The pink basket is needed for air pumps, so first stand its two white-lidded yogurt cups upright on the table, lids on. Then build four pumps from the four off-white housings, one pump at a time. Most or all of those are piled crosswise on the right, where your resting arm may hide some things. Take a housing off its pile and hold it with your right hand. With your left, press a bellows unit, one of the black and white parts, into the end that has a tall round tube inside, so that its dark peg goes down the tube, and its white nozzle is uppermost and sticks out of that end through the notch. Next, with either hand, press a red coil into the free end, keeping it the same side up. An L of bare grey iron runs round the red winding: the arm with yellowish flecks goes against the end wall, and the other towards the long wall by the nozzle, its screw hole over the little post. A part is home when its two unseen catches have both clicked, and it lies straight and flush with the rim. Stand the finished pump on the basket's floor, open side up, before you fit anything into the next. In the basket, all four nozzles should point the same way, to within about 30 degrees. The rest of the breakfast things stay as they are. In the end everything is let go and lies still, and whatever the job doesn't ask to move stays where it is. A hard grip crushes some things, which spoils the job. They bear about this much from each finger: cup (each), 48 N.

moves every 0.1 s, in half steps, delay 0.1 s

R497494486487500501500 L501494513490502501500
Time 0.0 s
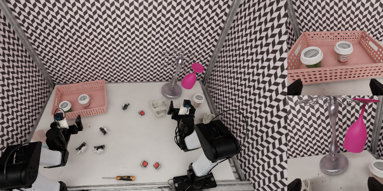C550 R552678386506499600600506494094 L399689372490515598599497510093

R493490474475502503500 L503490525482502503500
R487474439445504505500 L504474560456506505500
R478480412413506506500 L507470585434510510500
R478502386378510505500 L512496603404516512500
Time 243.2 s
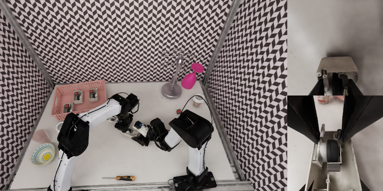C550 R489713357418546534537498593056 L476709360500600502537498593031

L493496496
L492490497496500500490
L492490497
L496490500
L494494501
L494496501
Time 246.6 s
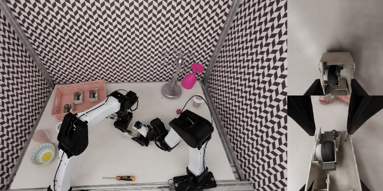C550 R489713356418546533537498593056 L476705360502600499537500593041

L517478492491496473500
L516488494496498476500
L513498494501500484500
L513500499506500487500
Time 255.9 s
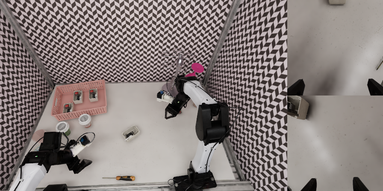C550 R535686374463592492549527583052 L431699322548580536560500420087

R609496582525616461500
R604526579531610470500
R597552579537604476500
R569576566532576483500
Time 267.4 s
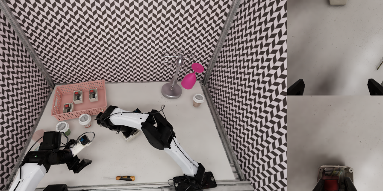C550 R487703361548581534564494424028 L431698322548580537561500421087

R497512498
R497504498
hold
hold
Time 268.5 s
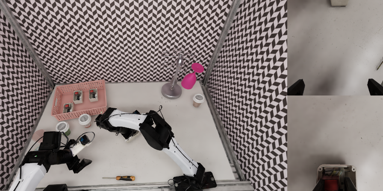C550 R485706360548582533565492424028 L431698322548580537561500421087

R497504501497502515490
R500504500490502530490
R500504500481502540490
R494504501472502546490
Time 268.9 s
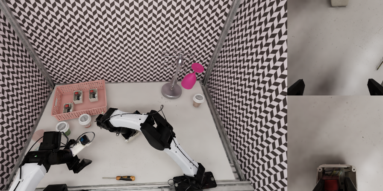C550 R486706360544584532565495425028 L431698322548580537561500421087

R490516501471502541490
R492528495473500535490
R500556478472498518490
R508584465472500503490
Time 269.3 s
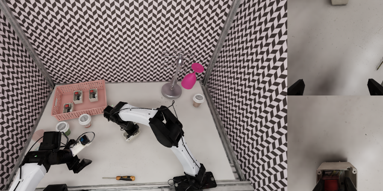C550 R488706362530593522565497424028 L431698322548580537561500421087

R522608455468500491490
R533632441462504485490
R532628442462504485490
R530618446465504484490
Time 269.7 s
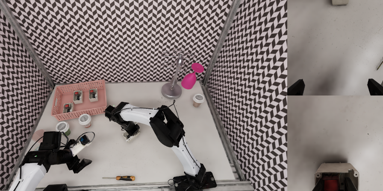C550 R488707361528594520566497425029 L431698322548580537561500421087

R514580464474504495490
R499542480485502505490
R490516489492502509490
R483492496496502514490
R485494497497502512490
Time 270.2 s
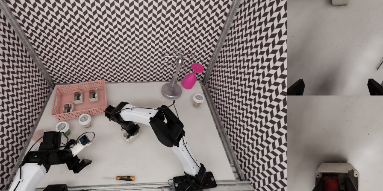C550 R488707362528594520566496425029 L431698322548580537561500421087

R486496496497502512490
R486496496498500511490
R489496495498500511490
R489496495498500511490
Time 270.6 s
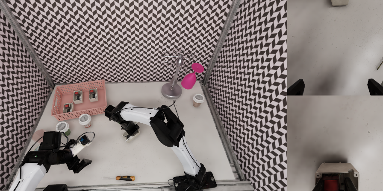C550 R487707361527594519565497424029 L431698322548580537561500421087

R489496495498500511490
R492498497497502508490
R497498498
hold
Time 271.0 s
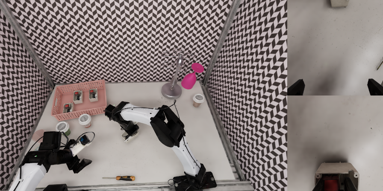C550 R486707361523596518566498425029 L431698322548580537561500421087

hold
hold
hold
R503498502
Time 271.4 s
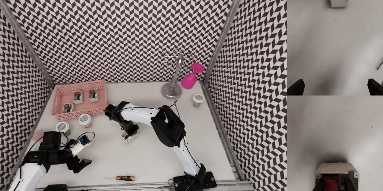C550 R486707361522596517565498424029 L431698322548580537561500421087

R503498502
hold
hold
hold
R502498501501500498514
R502498501501500498505
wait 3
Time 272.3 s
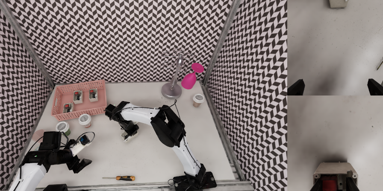C550 R485707361522596517565498424033 L431698322548580537561500421087

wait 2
R503480502
R503462502
R515436503 L515500510
R525416502 L532500521498498503500
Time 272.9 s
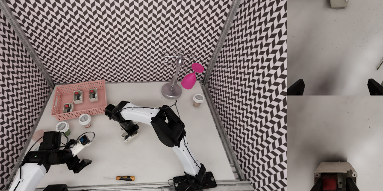C550 R486706360523596516565497424033 L431698322548580537561500421087

R578412500 L570500550492496512500
R621414500 L596500581486490517500
R661426497 L617498611486482522500
R672434499500494496500 L622496628489474524500
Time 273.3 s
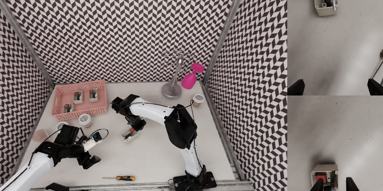C550 R499693361521596517563500422033 L445698327546585526554497416087

R662444500500490496500 L625498631491470525500
R653448499499486494500 L627496625494472525500
R615462498500486493500 L613512609491476525500
R582474498498484492500 L596530588485478526500
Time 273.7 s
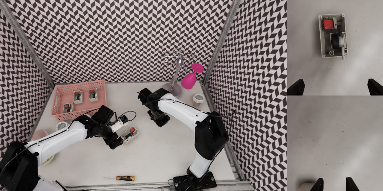C550 R526682361521596517560501420033 L469698347534591523559498419087

R539492499497484493500 L555540552485482524500
R516502498494486494500 L523542524487486520500
R506506499496490495500 L494542498489490517500
R503504499498492496500 L487540494492494512500
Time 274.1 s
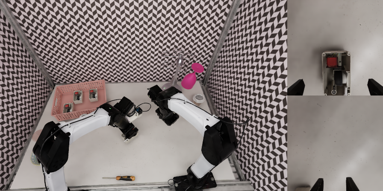C550 R533680360522596518563500422033 L482701358527594521563499423087

R502504501499494497500 L489532495496496509500
R502504501499494497500 L489528495496496509500
R502504501 L491526496497496508500
L490526493496496507500
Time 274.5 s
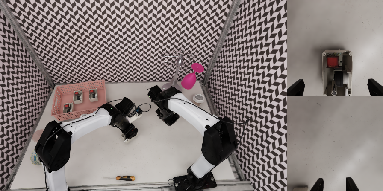C550 R533680360522596517564499423033 L481702358525595520564499423087

L492526495496498507500
R500500504 L490526493496498507500
R498500503 L492524495496498507500
R498500503 L493518493497498505500
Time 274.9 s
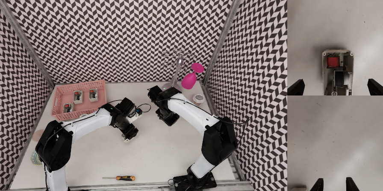C550 R534680360523596517565498424033 L481703358524595520565499424087

L498508496
hold
hold
hold
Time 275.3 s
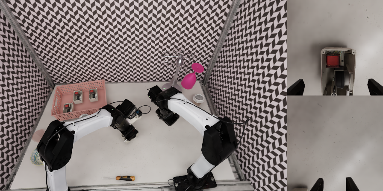C550 R533680360522596518565499424033 L480706357522596519565500424087

hold
L504508500500504500500
L510516499500506500500
L512532500500506500500
L510542499
L506542502
L507534504
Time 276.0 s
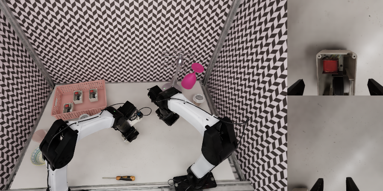C550 R533680360522596518565499424033 L481711356521596518565499424087

L507524507
L507520507
L507514504
L505510503
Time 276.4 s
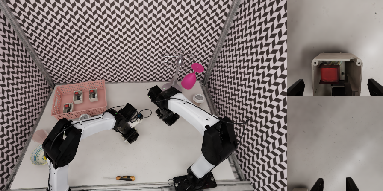C550 R533680360522596518565499424033 L481714357522596518565500424087

L503504502
L502504501
hold
hold
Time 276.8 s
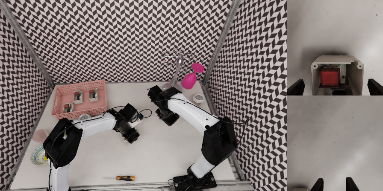C550 R533680360522596518565499424033 L482715357522596519565500424087

hold
hold
hold
hold
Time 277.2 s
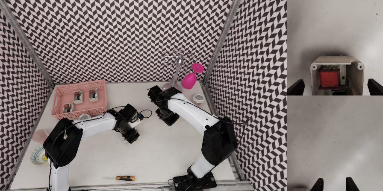C550 R533680360522596518565499424033 L482716357522596518564500423087

hold
hold
L500500500500500500460
L500500500500500500460
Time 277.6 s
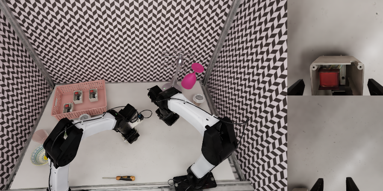C550 R533680360522596518565499424033 L482716357522596518564500423078

L500500500500500500460
L500500500500500500460
L500500500500500500460
L500500500500500500460
